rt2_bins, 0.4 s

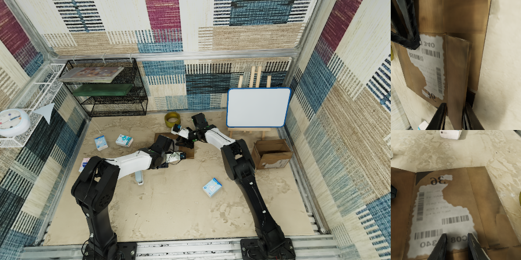R 509 57 19, 11 82 -56, 99 -12 2, 28. L 416 125 31, 57 2 -82, -82 -1 -57, 18. Camera -108 -48 901, 62 1 -79, -2 -100 -3

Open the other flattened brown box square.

0 128 127 128 128 128 128 178 128 111 125 128 128 128 202
